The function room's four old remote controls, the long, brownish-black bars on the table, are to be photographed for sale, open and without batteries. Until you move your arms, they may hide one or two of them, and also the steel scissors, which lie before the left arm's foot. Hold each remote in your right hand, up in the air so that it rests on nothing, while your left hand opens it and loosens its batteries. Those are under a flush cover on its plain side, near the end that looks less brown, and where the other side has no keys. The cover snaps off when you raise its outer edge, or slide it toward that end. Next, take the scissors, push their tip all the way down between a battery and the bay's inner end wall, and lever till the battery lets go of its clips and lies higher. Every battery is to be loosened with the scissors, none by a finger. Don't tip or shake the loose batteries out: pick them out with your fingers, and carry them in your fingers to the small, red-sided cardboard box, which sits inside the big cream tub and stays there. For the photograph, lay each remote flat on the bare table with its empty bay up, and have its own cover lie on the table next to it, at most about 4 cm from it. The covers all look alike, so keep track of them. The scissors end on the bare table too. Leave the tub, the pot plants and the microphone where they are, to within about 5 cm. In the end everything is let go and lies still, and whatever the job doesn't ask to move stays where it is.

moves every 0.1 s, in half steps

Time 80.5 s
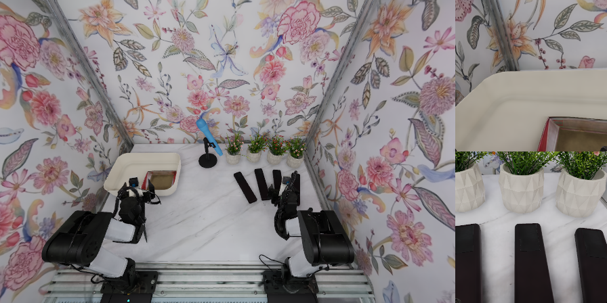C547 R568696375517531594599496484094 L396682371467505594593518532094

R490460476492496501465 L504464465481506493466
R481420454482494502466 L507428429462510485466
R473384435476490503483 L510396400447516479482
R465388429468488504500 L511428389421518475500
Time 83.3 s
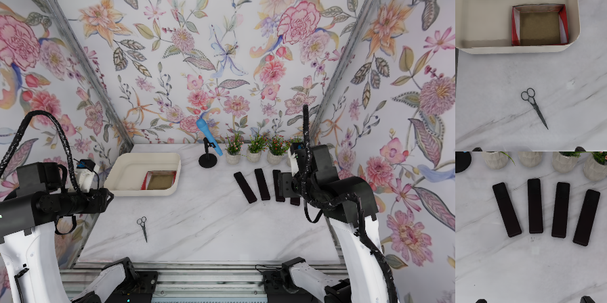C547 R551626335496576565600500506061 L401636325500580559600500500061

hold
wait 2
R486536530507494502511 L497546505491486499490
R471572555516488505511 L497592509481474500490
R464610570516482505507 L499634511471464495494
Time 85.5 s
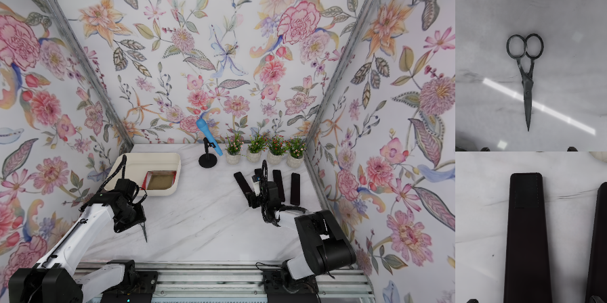C547 R533704372470560574593500537071 L406695327494599513588499548051

R491502499507492502500 L498504492
R494510494501492502500 L498504494
R495514491498492501500 L501502496
R496512493498494501500
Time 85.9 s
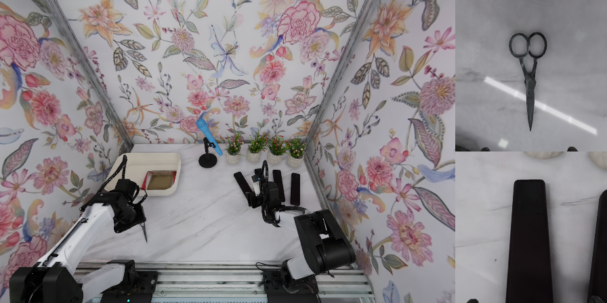C547 R532704372468557576592500539071 L406696327493599512587500548051

R496508495
R497504497
hold
hold
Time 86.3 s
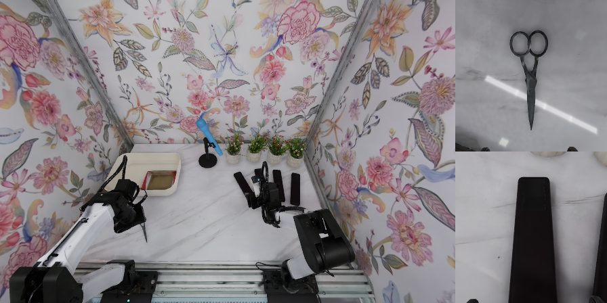C547 R531704372466557575591500541071 L406696326493599511587500548051

hold
hold
R492524515500500500490 L504534505498502494500
R482546529500500500490 L507568508495502491500
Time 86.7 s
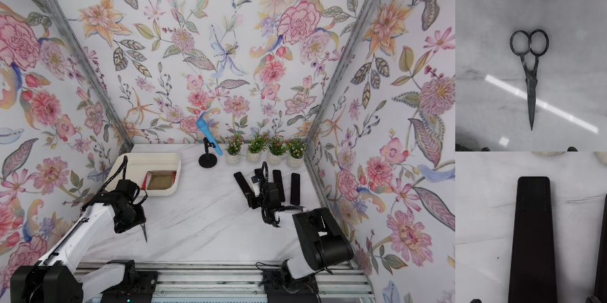C547 R531707372467558574591501541065 L406698326494599509587501548051

R479560532500500500494 L508596504490502488500
R480544536 L506598506489502487500
R481512538513502502500 L506580511496502489500
R484500536516502503500 L506566513501502491500
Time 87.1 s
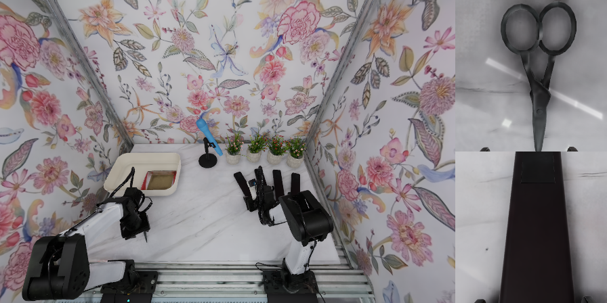C547 R530718375466560573591501542062 L406714323498600497587503549051

R490506522509502503500 L505544517506502494500
R494510514 L504532520509502495500
R496510508 L503522516509502495500
R499510503 L503520510505502496500
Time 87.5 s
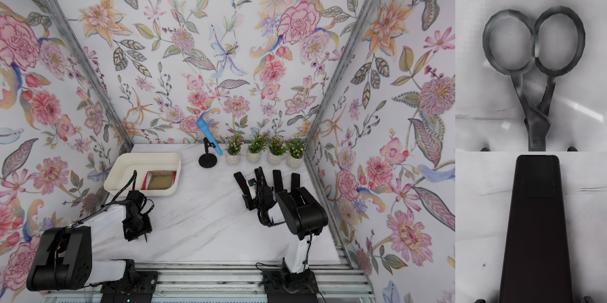C547 R529718377465556575591500542062 L407719323498600498588502548051

R500512500495504497500 L504514505
R500512500495504497500 L503512503
R499512498495504497500 L503512503
R499512498495504497500 L505512503
R499512498493502498500 L505512503
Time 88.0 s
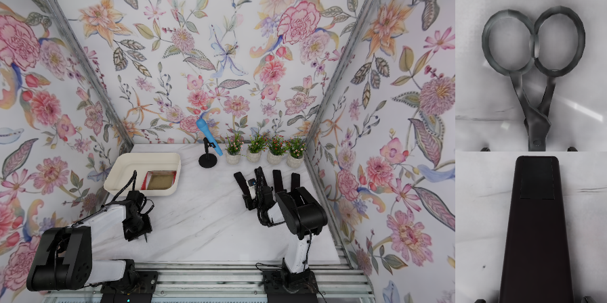C547 R528718377465555576591500542062 L407719323498600499588502548051

R501512497493502498500 L505512503
R501510496493502498500 L505512503
R503510495 L505512503
R502510493 L505512503
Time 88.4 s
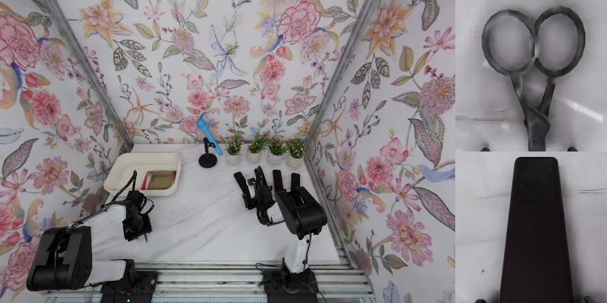C547 R528718378466556576591500541062 L407719323498600499588502548051

R504510492 L505512503
R504510492 L505512503
R504510492 L505512503
R502508493 L505512503
R503504495497500499460 L505506503501502496460
R503500495497500499460 L505500503501502496460
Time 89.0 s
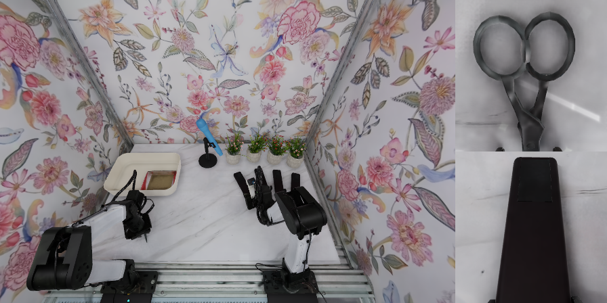C547 R528718378466556576591500541046 L407720324500600500588500548022

R502500493497500499460 L499498498499502498469
R502500493497500499460 L499498496500502500489
R502500493497500499460 L498498488496502499491
R502500493 L500498479491502499491
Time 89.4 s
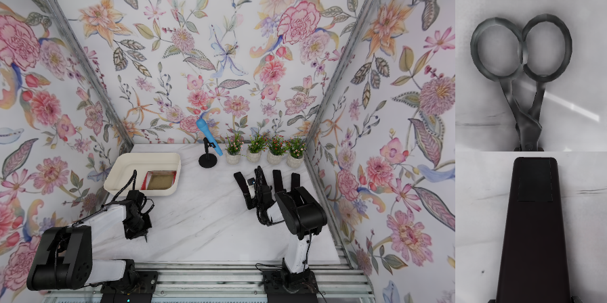C547 R528718378466556576591500540046 L407720325500600500588500548010

R503460495 L498476488496502499491
R503420495 L499456496500504500491
R501384497 L494454508500534500491
R495358510508498504490 L490460526506562498491
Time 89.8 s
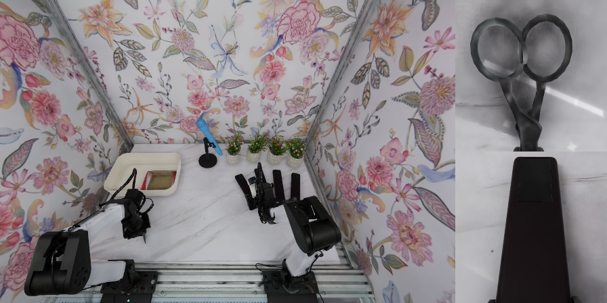C547 R530714373469564571592501540046 L407716323500600498589501545010

R470346503515492508490 L486476530504588499491
R449350485519486508490 L485488526500600500491
R423390449519478508490 L485492526500608500492
R406424429520474510490 L483492531502612499492
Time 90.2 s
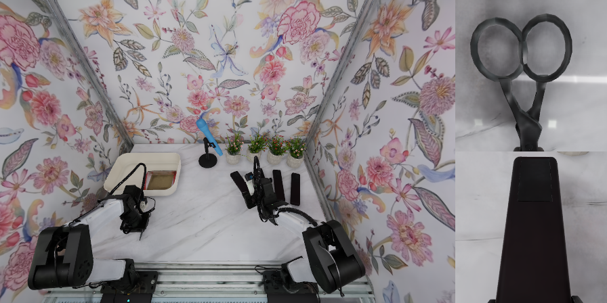C547 R523697365464564567588500548046 L405715327500600498600500498010

R401448420521474512490 L481490533504614499492
R402460416519476515490 L482492537504614499492
R402452422523478518490 L484492536506616498492
R397440428526480521490 L485492538506616498492
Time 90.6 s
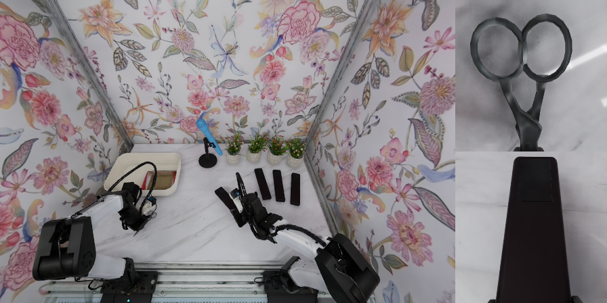C547 R508700345454567558578499563046 L402715330500600496585498447010

R397438432525482526490 L485492538506616498492
R397442434524486528490 L484492541506616498492
R407454446522494529490 L484492541508614498492
R410460455522502531490 L484492541507614496492
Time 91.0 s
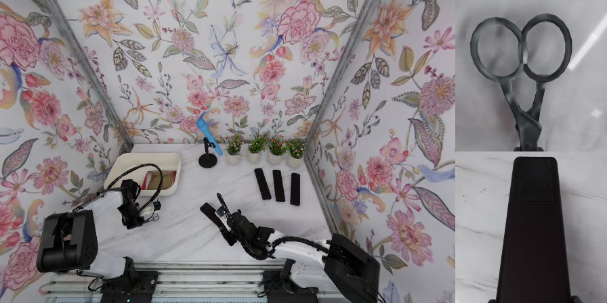C547 R497702330448568552568496573046 L400715333499600496552497414010

R412466467521508533490 L484492543507614496492
R412472469519512534490 L484492543506616498492
R429456495517514539490 L487502540506606498492
R444438516515516541490 L488510535505596496492
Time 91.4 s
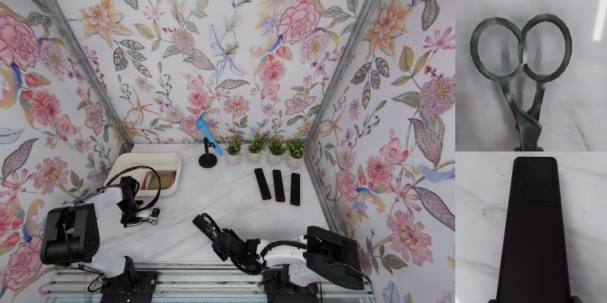C547 R489709318449568552565491575046 L398715338498600497495497400010

R453426532514514544490 L491520526505566496492
R457426530513512540490 L495524518505540496492
R458432526512508538490 L499516517505522496492
R459434524512506536490 L501510508503512497492
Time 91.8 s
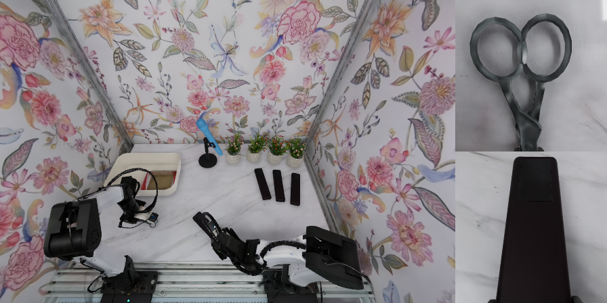C547 R489708320449566556569492572046 L397718341498600498475498403010

R459436522511504534490 L501506504501508497492
R463444516510502530490 L503504501501504496492
R467450515509502527490 L502504499
R472456511507502523490 L504504499
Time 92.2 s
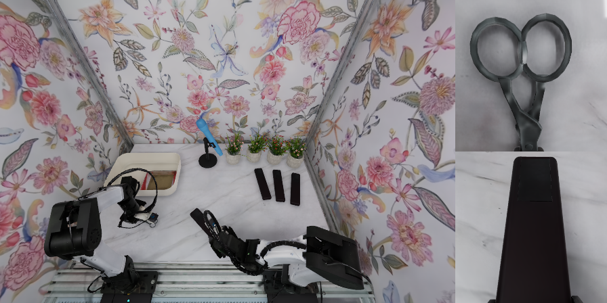C547 R486704321444559558570496571046 L396718341497600499473498404010

R480466509505500517490 L504502499
R485474505504500511490 L506502498
R489484504502500508490 L506500498
R494494500 L504500499
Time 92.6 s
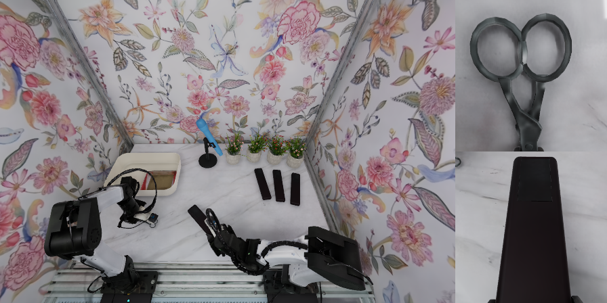C547 R484700322441555560571499571046 L397719341499600499472498404010

R496498499
hold
hold
hold
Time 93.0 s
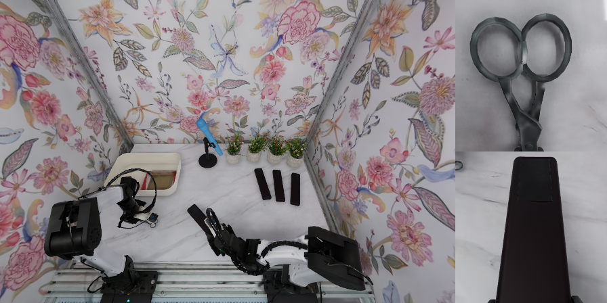C547 R484700323441554560571499571046 L397719341500600499472499404010

hold
L500500494498500501540
L501500489496500501540
L501460491496500501540
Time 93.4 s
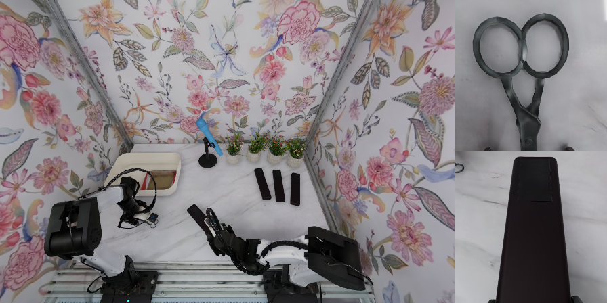C547 R484700323441554560571500571046 L397719341500600498472498404051

L502422493498500501535
R502504499 L521392502500490500528
R502504499 L540378508505480503512
R502504499 L577408498498462501500
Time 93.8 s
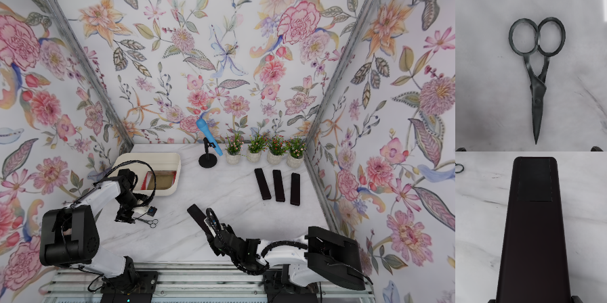C547 R484700323441554560571500570046 L400705343499600500476500403082

L603440486494448500500
L612462483491434499500
L614466489494424500500
L613466500498420501500
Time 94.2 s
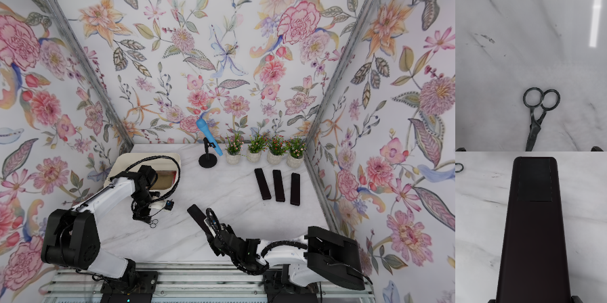C547 R484700323441554560571499570046 L419700341500600496498496400082

L614468503498418501500
L614474503497416499500
L614474503497416499500
L615474505497416499500
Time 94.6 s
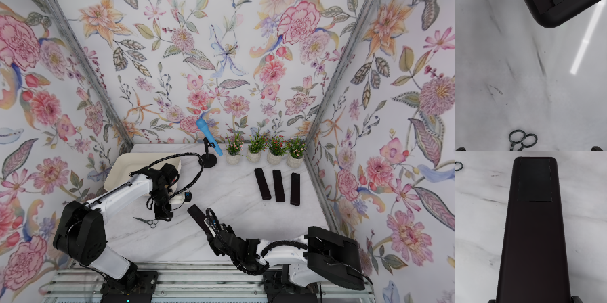C547 R484700323441554560571499570046 L438697341501600495530494405082

L618474507498416501500
L618474507498416501500
L619474506498418501500
L579478504500438500500
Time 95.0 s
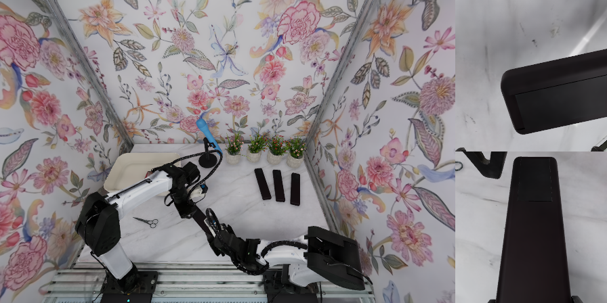C547 R484700323441554560571499570046 L455694341503600494556493418082

L539484504500456500500
L507488502500472500500
L500490506503482501500
L503490510504490501500
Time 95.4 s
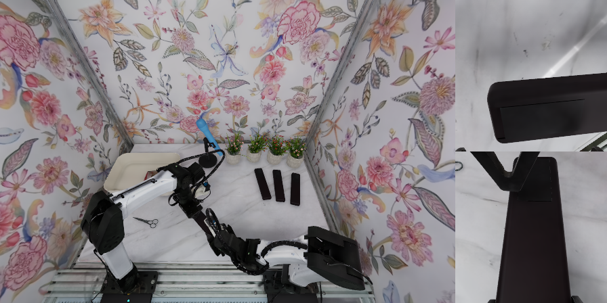C547 R484700323441554560571499570046 L460694340504600492569492428082

L503490510506492500500
L503490510506496500500
L502494508
L502494508
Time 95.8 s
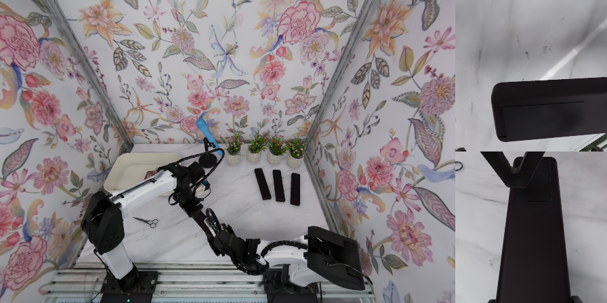C547 R484700323441554560571499570046 L461693341505600493571492430082

L502496506
hold
hold
hold
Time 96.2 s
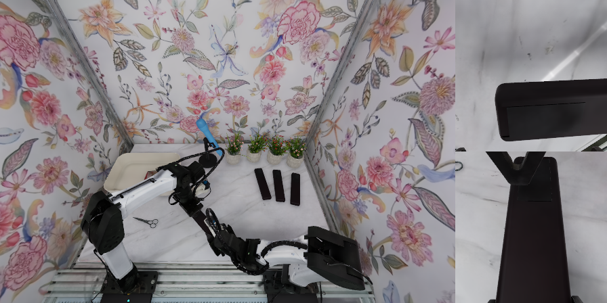C547 R484700323441554560571499570046 L461692341504600494571493430082

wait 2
L508522493495502504500
L518544484491504511500
L514552485491502511500
L507550489494500508500
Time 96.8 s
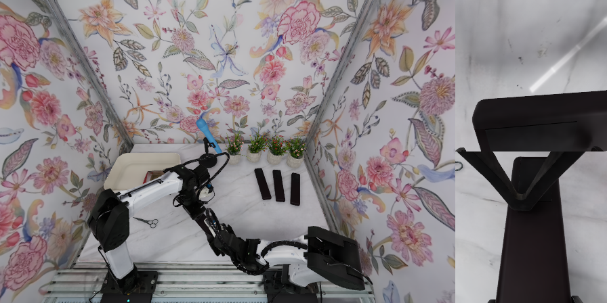C547 R484700323441554560571499570046 L463697340501600492569494428082

L497540497
L491538497
L487532500
R494492502 L482524504495498504500
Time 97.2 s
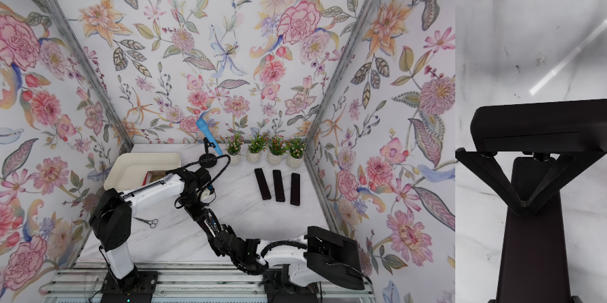C547 R485702322443556559571498570046 L464699340501600493569494428082

R492490502 L478520505495498504500
R492490502 L477520507495498506500
R494490502 L477520507495500506500
R494490502 L477518507495500506500
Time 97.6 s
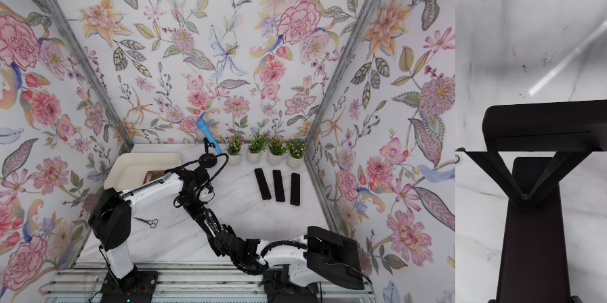C547 R485702322442556559571498570046 L463699341502600492570493429082

R494490502 L475518508495500506500
R494490502 L474518510495502506500
R494492502 L474514510496502508500
R494492502 L474512510496502508500
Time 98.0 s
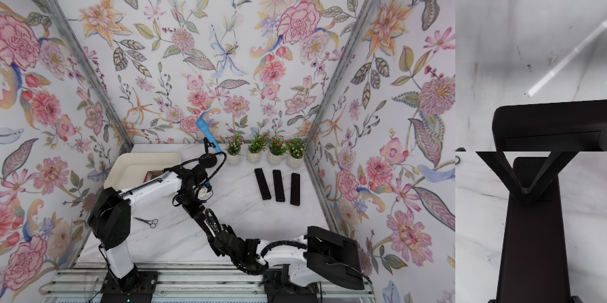C547 R484701322442556560571498570046 L462699342503600492570492429082

R496492501 L473508513496502508500
R496494501 L473508513498500507500
R498498501 L475510512499500509500
L478514509499500509500
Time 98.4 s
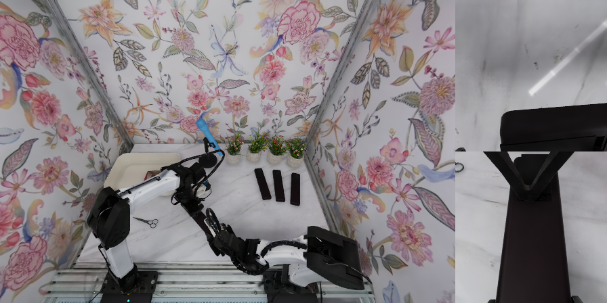C547 R483700323441554560571500571046 L460698343503600492570492429083

L482514504496502508500
L484516503496502508500
L484516503496502508500
L484516503496502508500
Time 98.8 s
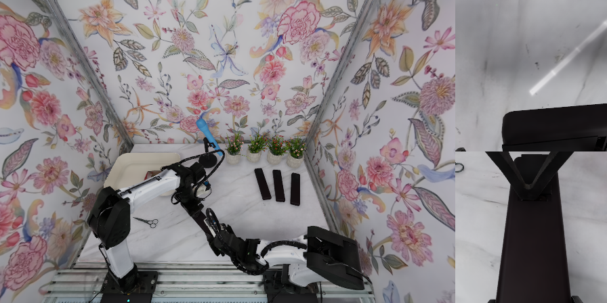C547 R483700323441554560571499571046 L460698344503600491570492429083

L484514501498500507500
L484512501498500507500
L484510503500500506500
L484510503500498506500
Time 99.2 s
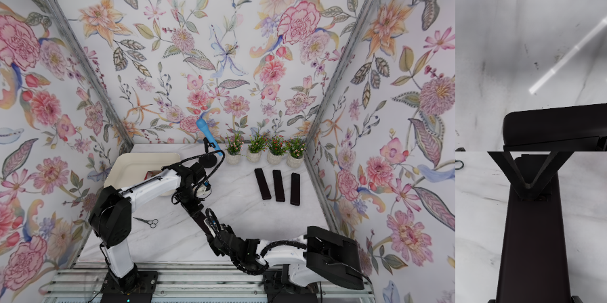C547 R484701322441555559571499571046 L459699344502600490570492429083

L484508503500498506500
R501496502 L494506495
R499494503 L501504491
R499494503 L503502491
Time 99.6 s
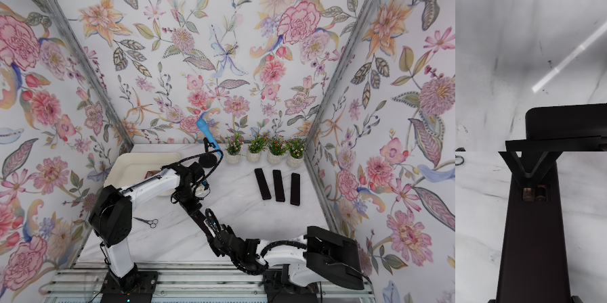C547 R484701322441556559570499571046 L458700345500600491571494429083

R499494504 L503502491
R499492504 L503500491
R499492504 L502500493
R499492504 L502498493
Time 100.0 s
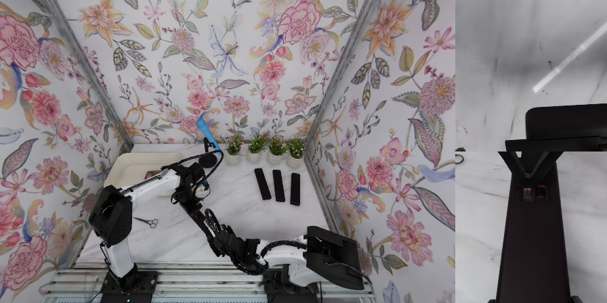C547 R484701322441556558570499571046 L458700345500600491570494429083

R499492504 L502500493
R499492504 L500498494
R499492504 L500498494
R499492504 L500498494
R499492504 L500498494
R499492503 L500498494
R499492503 L500500494
R499492504 L501500496
R499492504
R499494504
R499494504
R499494504
R499494504
R499494504
R499494504 L508500506500500494500
R499494504 L513504515501500489500
R499494504 L512504519502500487500
R499494504 L512506519502500480500
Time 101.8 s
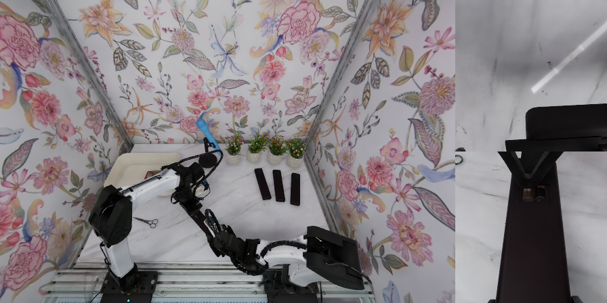C547 R484701322442556559570498571046 L458700345502600491571492430083

R499494503 L512506517503502484500
R496496501 L509506516505502488500
R496494501 L509502516506504492500
R496494499 L507500517506504494500
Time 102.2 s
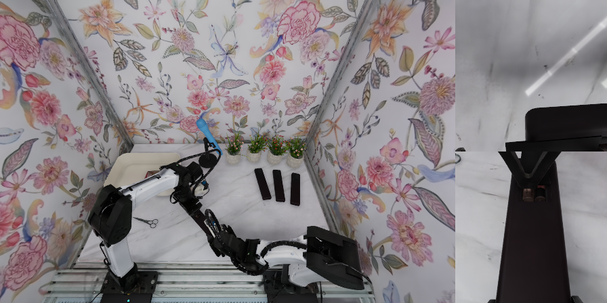C547 R484702322442556559571498571046 L458701345505599489571489431083

R496494499 L507500517506504494500
R496494499 L507500517506504494500
R496494499 L507500515506504494500
R493494498 L504500513505502496500
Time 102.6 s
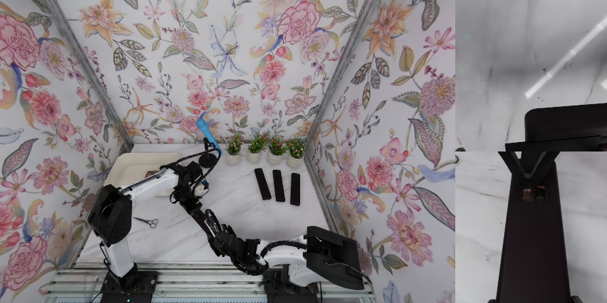C547 R485701322443556560571497570046 L459701346507599490570488430083

R493494498 L506500511505500496500
R493494498 L503500510
R492494496 L502500508
R492494496 L502498506
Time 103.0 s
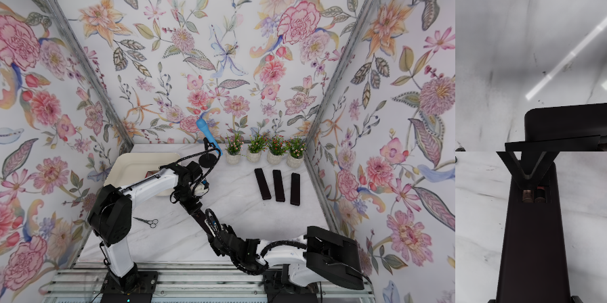C547 R485701323443556560572497570047 L459701346508599490570487429083

R492494496 L502498506
R492494496 L502498506
R492494496 L502498506
R492494496 L501498504
R492494496
R492494496 L499498503
R492496496
R492496496
R492496496
R493496498
R493496498 L499500503501500502495
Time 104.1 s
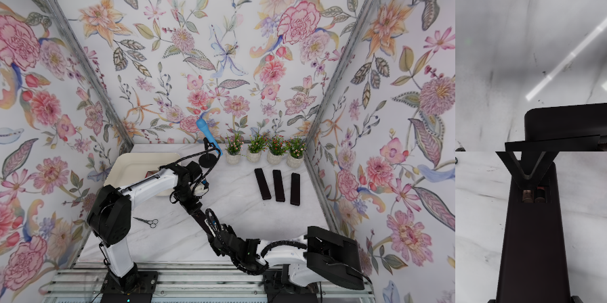C547 R485701323443556560572498570047 L459701346508599490569487429082

R495496497 L501500502501500502495
R495496497 L499500504501500502492
R496496499 L499500504503500501492
R496496499 L498500507503500501492
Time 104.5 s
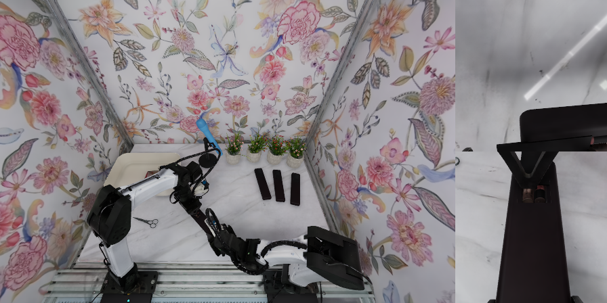C547 R484701323442556560571499570047 L459701346509599489569486429072

R498496501 L498500507503500501492
L498500507503500503492
L497500509503500503492
L495500510505500503492
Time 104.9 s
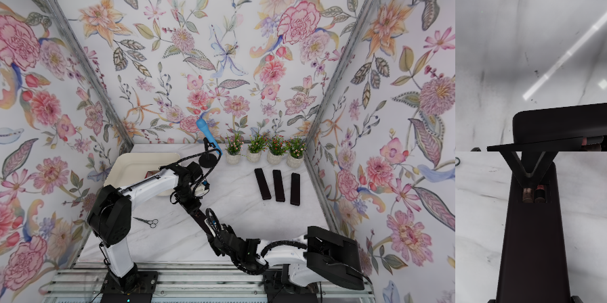C547 R484701323442555560571499570047 L460701345510599489569485429062

L494500513505500503492
L492500513506498505492
L490500516506498505492
L488500516506498506492
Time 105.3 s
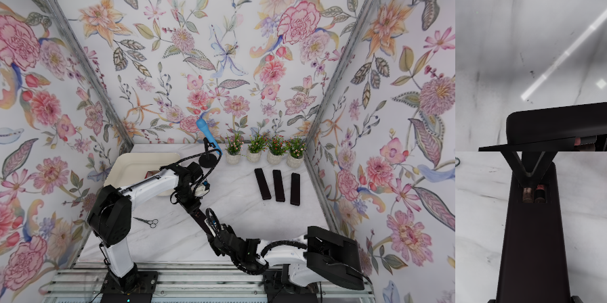C547 R484701323442555560571499570047 L461701344510599488569484429054

L486500517506498506492
L486500517506498506495
L486500517506498506495
L486486517506498506506
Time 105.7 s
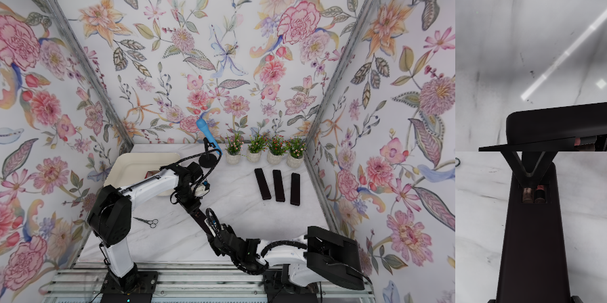C547 R484701323442555560571499570047 L461701344510599488569484429053

L486472517506498506500
L493460530509498503500
L497454543511498503500
R502512499 L512466576516498497500
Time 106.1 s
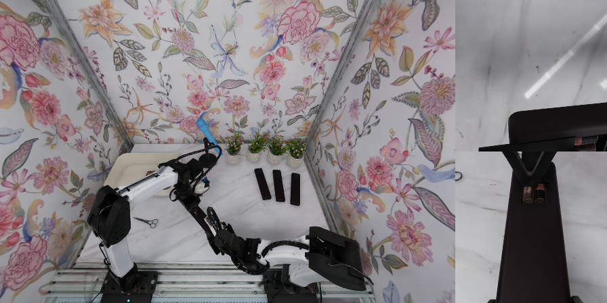C547 R483698324441552562572500569047 L460696346508599490569487429053

R505520494495496491490 L526482603520498491500
R506532487494494487490 L537500623521498487500
R503534476492488488490 L543506642529496485500
R497532472492486488490 L550502656534496481500
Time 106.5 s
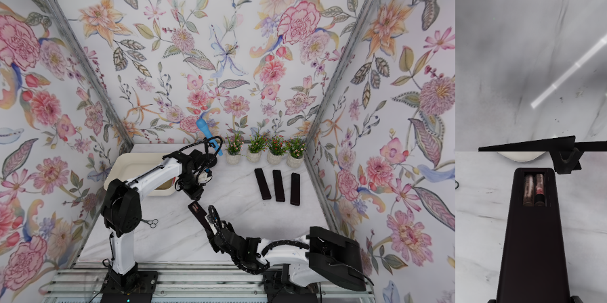C547 R483697325441550564574501567047 L462695359509599495571490430053

R505530482494492487490 L556494642533500479500
R530546501495502478490 L555490619525502479500
R540556506494508475490 L554488609521504481500
R540554506495508477490 L544522587515504482500
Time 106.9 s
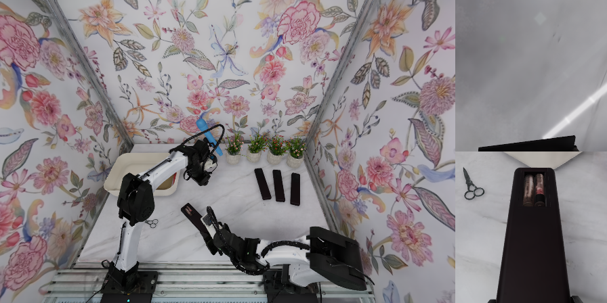C547 R479694322434548558568504573046 L470698383516598514573498431053

R539552504495508477490 L535558562510506484500
R535546506496508480490 L522590529503508489500
R528538504497506484490 L519610513501508491500
R518524503499504490490 L517590507501508491500
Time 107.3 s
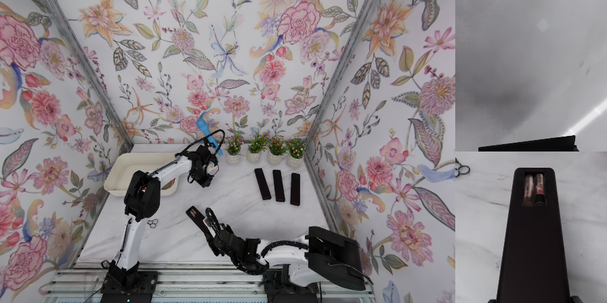C547 R483700322440554559570500572046 L471713387516597515573498432053

R508508504 L520560510503508489500
L524518515505508488500
R499496503 L523498512505508488500
R498496501 L518494505501506491500
